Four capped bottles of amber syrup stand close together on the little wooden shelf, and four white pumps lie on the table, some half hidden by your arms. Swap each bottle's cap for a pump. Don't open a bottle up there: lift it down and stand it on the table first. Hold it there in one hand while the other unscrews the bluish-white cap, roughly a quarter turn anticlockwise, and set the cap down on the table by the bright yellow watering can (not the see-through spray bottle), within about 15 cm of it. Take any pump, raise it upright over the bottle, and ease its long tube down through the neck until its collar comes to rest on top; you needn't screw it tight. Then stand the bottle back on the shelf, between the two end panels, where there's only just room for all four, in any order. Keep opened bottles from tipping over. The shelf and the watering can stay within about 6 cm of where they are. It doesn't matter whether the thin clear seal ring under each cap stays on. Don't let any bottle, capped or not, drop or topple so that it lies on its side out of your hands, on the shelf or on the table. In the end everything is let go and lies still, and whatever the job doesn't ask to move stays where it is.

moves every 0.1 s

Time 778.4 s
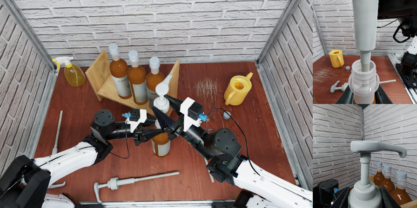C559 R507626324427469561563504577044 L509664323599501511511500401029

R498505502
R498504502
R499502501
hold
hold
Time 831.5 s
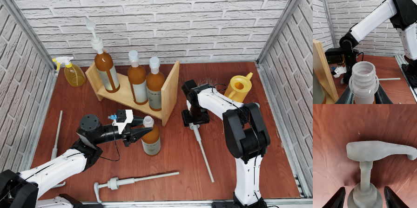C559 R544723352500600498599500517058 L499663325598500522522501402029

L503504492499504501490
R501500498499500499460 L503504492499504501490
R501500498499500499460 L503504492499504501490
R501500498499500499460 L503504492499504501490
R501500498499500499460 L503504492499504501490
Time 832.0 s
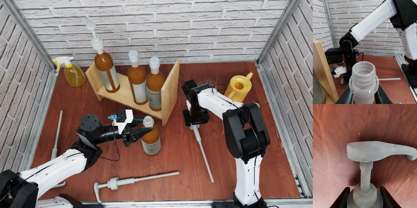C559 R544723353500600498599500517044 L499663325598500522522501402029

R500500498499500500460 L503504492499504501490
R501493497500500500490 L503504492499504501490
R501487495501500500490 L503504492499504501490
R501468492505499500490 L503504492499504501490
R501449489509499501490 L503504492499504501490
R496428493516498503490 L503504492499504501490
R491419497522497504490 L503504492499504501490
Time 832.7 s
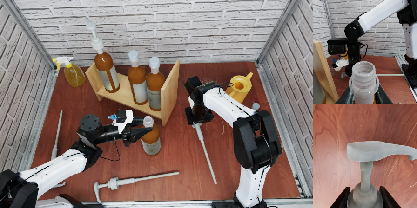C559 R544708350497600507598501518044 L499663325598500522522501402029

R486419497525496504490 L503504492499504501490
R486425495525496503490 L503504492499504501490
R485428493525496503490 L503504492499504501490
R485429494525496503490 L503504492499504501490
R484427494526496504490 L503504492499504501490
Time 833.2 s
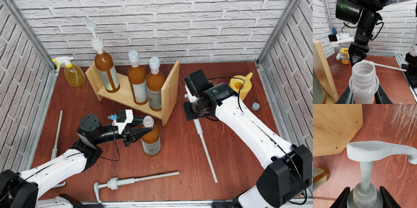C559 R538679346489593536596501527044 L499663325598500522522501402029

R483424496527496506490 L503504492499504501490
R481418499529496507490 L503504492499504501490
R480412501530497509490 L503504492499504501490
R480409504531497510490 L503504492499504501490
R481409505532497511490 L503504492499504501490
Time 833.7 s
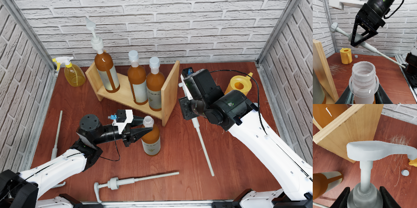C559 R530653342478578559593500536044 L499663325598500522522501402029

R481408507532498512490 L503504492499504501490
R486429508525499509490 L503504492499504501490
R485425508526499510490 L503504492499504501490
R484420507528499511490 L503504492499504501490
R480407506531497513490 L503504492499504501490
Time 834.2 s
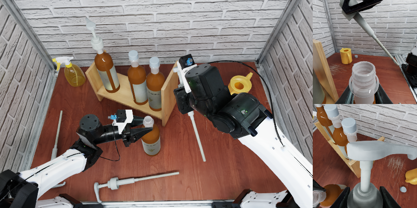C559 R523632342468559574591498540044 L499663325598500522522501402029

R485421506527498512490 L503504492499504501490
R485419506527499513490 L503504492499504501490
R482418504527498513490 L503504492499504501490
R485429503523498512490 L503504492499504501490
R480423501525498514490 L503504492499504501490
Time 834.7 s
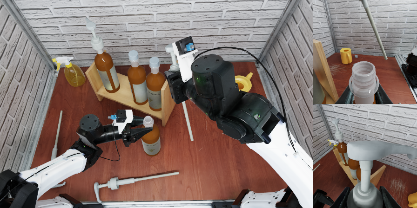C559 R517611342459536583589498545043 L499663325598500522522501402029

R476422499526497514490 L503504492499504501490
R465415490528494516490 L503504492499504501490
R475430492523496514490 L503504492499504501490
R475430487522496515490 L503504492499504501490
R479442485519497514490 L503504492499504501490
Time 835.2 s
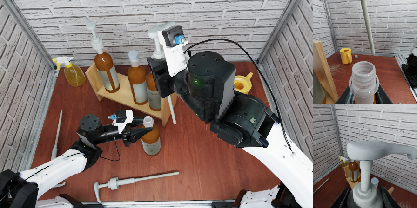C559 R505593337448515584585496553043 L499663325598500522522501402029

R478448482516496513490 L503504492499504501490
R484458484513497512490 L503504492499504501490
R489463488511499511490 L503504492499504501490
R492465490510500511490 L503504492499504501490
R494467491509500510490 L503504492499504501490
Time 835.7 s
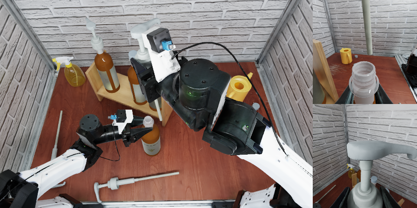C559 R497587331442505582581496558043 L499663325598500522522501402029

R497469494508500510490 L503504492499504501490
R499470495507500510490 L503504492499504501490
R499471494507500510490 L503504492499504501490
R497471492507500510490 L503504492499504501490
R496471491507500510490 L503504492499504501490
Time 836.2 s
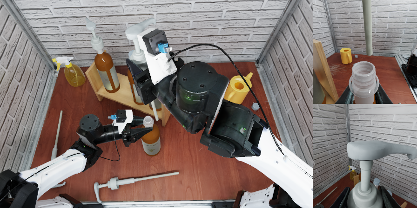C559 R495586329441503581581495559043 L499663325598500522522501402029

R497472493507500510490 L503504492499504501490
R500474495506500509490 L503504492499504501490
R502474497506501509490 L503504492499504501490
R502476498505501509490 L503504492499504501490
R502476498505501509490 L503504492499504501490
R502476498505501509490 L503504492499504501490
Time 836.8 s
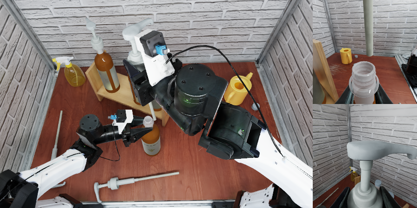C559 R494585328440501580580496560043 L499663325598500522522501402029

R502476498505501508490 L503504492499504501490
R502478498505501508490 L503504492499504501490
R503482498504500506490 L503504492499504501490
R503489499503500504490 L503504492499504501490
R502494499 L503504492499504501490
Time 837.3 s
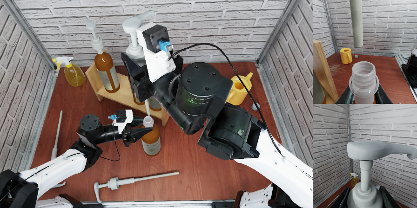C559 R494579328441494581581499559043 L499663325598500522522501402029

R502497499 L503504492499504501490
L503504492499504501490
L503504492499504501490
L503504492499504501490
L503504492499504501490
L503504492499504501490
L503504492499504501490
L503504492499504501490
L503504492499504501490
L503504492499504501490
L503504492499504501490
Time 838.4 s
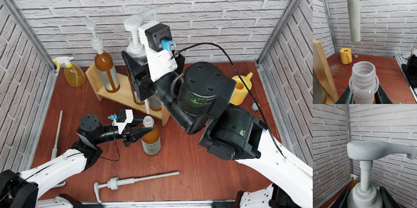C559 R495578328441492581581499559043 L499663325598500522522501402029

R499503501 L503504492499504501490
R499504501 L503504492499504501490
R498504501 L503504492499504501490
R498504501 L503504492499504501490
R499503501 L503504492499504501490
R498503501 L503504492499504501490
R499502501 L503504492499504501490
L503504492499504501490
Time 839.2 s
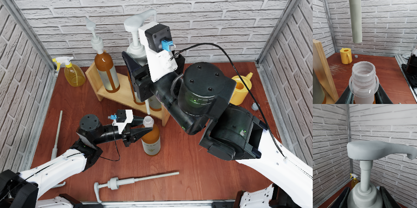C559 R495579328441493581581499559043 L499663325598500522522501402029

L503504492499504501490
L503504492499504501490
R499504500499500501490 L503504492499504501490
R499508500498500501490 L503504492499504501490
R500511500 L503504492499504501490
R502508499499500504490 L503504492499504501490
R504504498500500506490 L503504492499504501490
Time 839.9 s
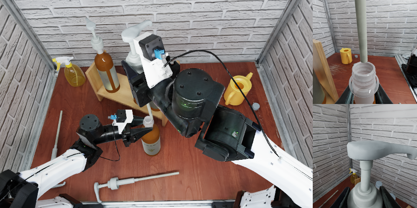C559 R494586328441498581581496559043 L499663325598500522522501402029

R505500497501500507490 L503504492499504501490
R503507498500500506490 L503504492499504501490
R500514500499499504490 L503504492499504501490
R497529501499499503490 L503504492499504501490
R493544503 L503504492499504501490
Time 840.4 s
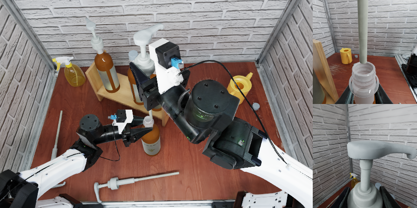C559 R499585326442488581581501558044 L499663325598500522522501402029

R489545505496499498490 L503504492499504501490
R482559508494499494490 L503504492499504501490
R477572510492499491490 L503504492499504501490
R475572511490499489490 L503504492499504501490
R471572512488498485490 L503504492499504501490
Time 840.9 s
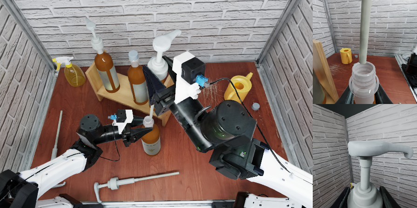C559 R505585324446474580581508558043 L499663325598500522522501402029

R467568514486498483490 L503503492499504501490
R467568514486498482490 L503504492499504501490
R469565513487498482490 L503504492499504501490
R481548507492499488490 L503504492499504501490
R500527498 L503504492499504501490
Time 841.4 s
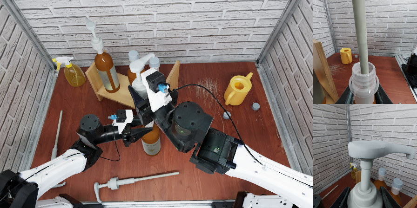C559 R493610329441498580580498559043 L499663325598500522522501402029

R506520496501500504490 L503504492499504501490
R507517496502500505490 L502504492499504501490
R507508496503500507490 L502504492499504501490
R507499496505501508490 L503504492499504501490
R508492496505501510490 L503504492499504501490
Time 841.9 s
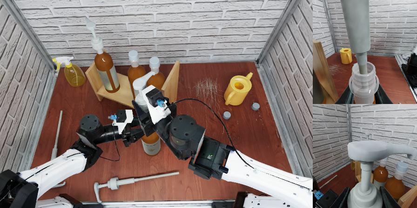C559 R494627328440504580580497560043 L499663325598500522522501402029

R507487497506501510490 L503504492499504501490
R507483497506501510490 L502504492499504501490
R507481497506501510490 L502504492499504501490
R507479497506501510490 L503504492499504501490
R507478497506501510490 L503504492499504501490
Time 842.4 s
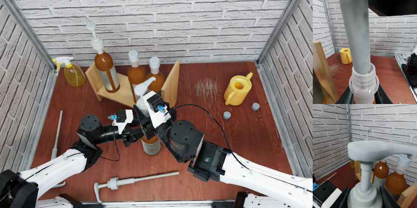C559 R494632328440504580580497560043 L499663325598500522522501402029

R507479497506501510490 L502504492499504501490
R507480497506501510490 L502504492499504501490
R506478497506501510490 L503503492499504501490
R506474497506501510490 L503504492499504501490
R506471498506501510490 L502504492499504501490
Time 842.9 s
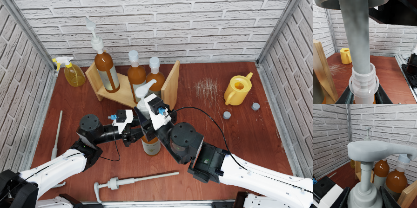C559 R494634328440503580580497560043 L499663325598500522522501402029

R506472498505501509490 L503504492499504501490
R506472498505501509490 L503504492499504501490
R506473498505501509490 L502504492499504501490
R506474498505501508490 L502504492499504501490
R504479498504501507490 L503503492499504501490
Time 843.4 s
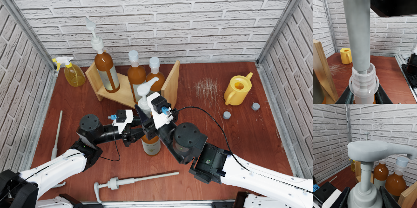C559 R495630328441498581581500559043 L499663325598500522522501402029

R502486499503500504490 L503504492499504501490
R500493499 L503504492499504501490
R499497500 L502504492499504501490
R499498500 L502504492499504501490
L503504492499504501490
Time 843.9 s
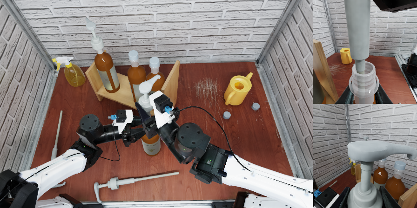C559 R496627328441494581581501559043 L499663325598500522522501402029

L503503492499504501490
L503504492499504501490
R499502500 L502504492499504501490
R499502500 L503503492499504501490
R500502500 L503503492499504501490
R500503500 L502504492499504501490
R500503500 L502504492499504501490
R500503500 L503504492499504501490
R500502500 L503504492499504501490
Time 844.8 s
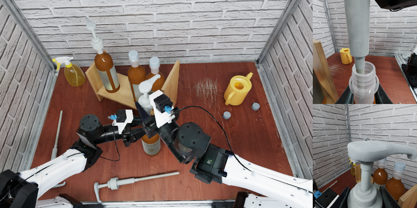C559 R496627328441494581581501559043 L499663325598500522522501402029

L502504492499504501490
L502504492499504501490
L503504492499504501490
L503504492499504501490
L502504492499504501490
R500503499 L502504492499504501490
R500505498 L502504492499504501490
R501509498 L503504492499504501490
R501513497 L503504492499504501490
R501518497 L503504492499504501490
